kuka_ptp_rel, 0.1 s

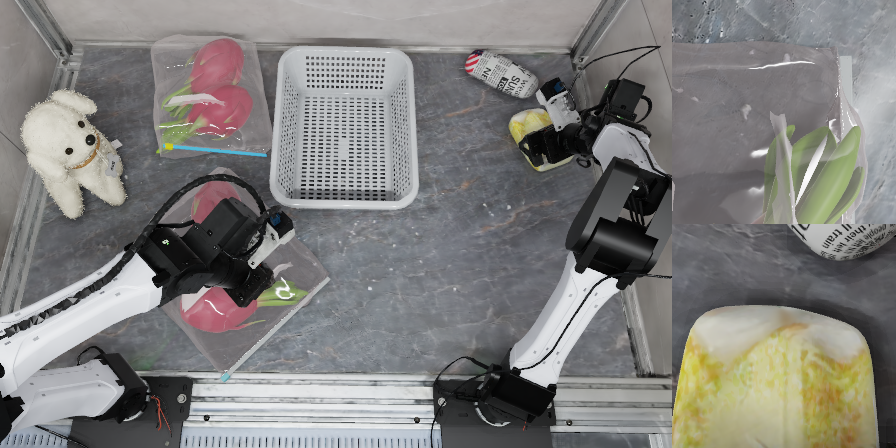R joints -23 131 95 -26 -23 -46, 519 -462 24, 55 19 -81, 42 -90 8, 93. L joints -44 74 47 -41 7 -1, 192 87 94, 17 -36 -92, -72 -68 13, 31. Camera -49 -31 909, 38 0 -92, 1 -100 1

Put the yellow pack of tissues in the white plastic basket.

R: PTP_REL {A1 0.06, A2 -0.09, A3 -0.10, A4 -0.17, A5 0.06, A6 0.09}
L: PTP_REL {A1 0.00, A2 0.22, A3 0.13, A4 -0.17, A5 0.05, A6 -0.06}
L: GRIP(23.3)
